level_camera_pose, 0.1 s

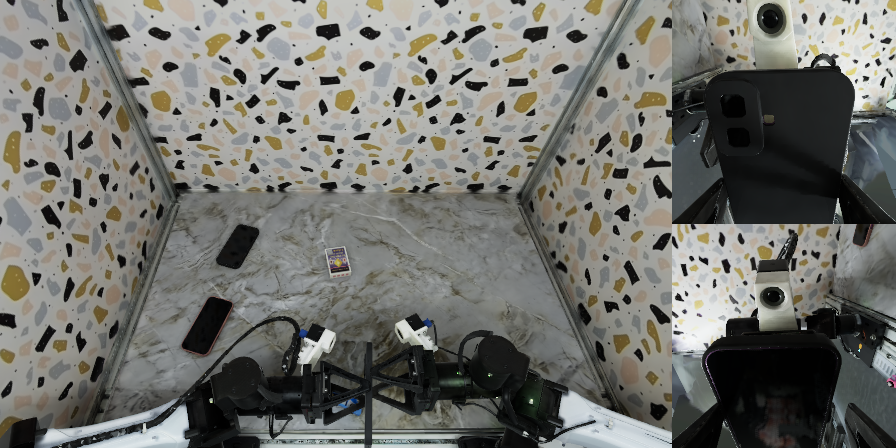R 78 633 203, -100 7 -1, 7 100 -3, 86. L 47 630 185, 100 -5 1, -5 -100 -1, 74. Camera 889, 1 76 65, 100 -1 0
R520658301400507499507600497086 L512657296600495501495400499074

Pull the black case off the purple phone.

R519657302400505498505600499086 L512657296600495501495400499050
